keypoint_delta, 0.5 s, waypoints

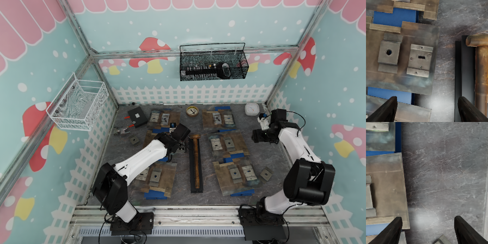R 404 767 469, -2 92 40, 100 0 5, 67. L -65 758 415, -3 88 47, 100 2 4, 80. Camera 906, -2 80 61, 100 2 0

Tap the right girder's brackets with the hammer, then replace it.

R500500500504500500495500500 L432468491515510479486509479
